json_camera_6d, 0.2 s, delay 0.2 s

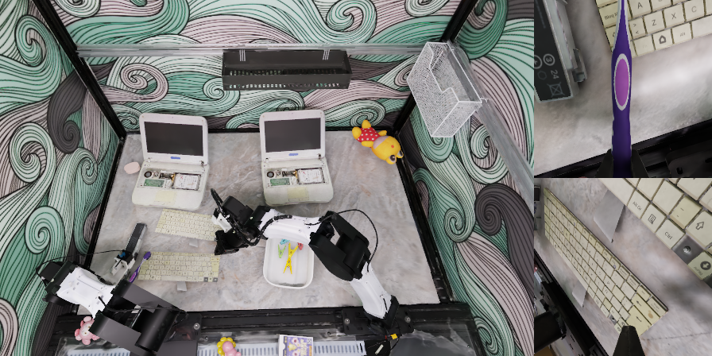R -156 234 962, -63 59 51, 67 6 74, 0. L -422 337 872, 5 44 90, 95 27 -19, 13. Camera 987, 1 -53 -84
{"right": {"position": [-0.156, 0.234, 0.962], "rotation": [-0.408, -0.805, 0.430, 0.665, 0.060, 0.744], "gripper": 0.000}, "left": {"position": [-0.422, 0.337, 0.872], "rotation": [0.323, -0.856, 0.403, 0.945, 0.268, -0.188], "gripper": 0.013}}

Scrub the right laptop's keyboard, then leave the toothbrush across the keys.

{"right": {"position": [-0.156, 0.234, 0.963], "rotation": [-0.406, -0.806, 0.431, 0.668, 0.060, 0.742], "gripper": 0.000}, "left": {"position": [-0.425, 0.337, 0.874], "rotation": [0.325, -0.854, 0.406, 0.944, 0.271, -0.186], "gripper": 0.011}}
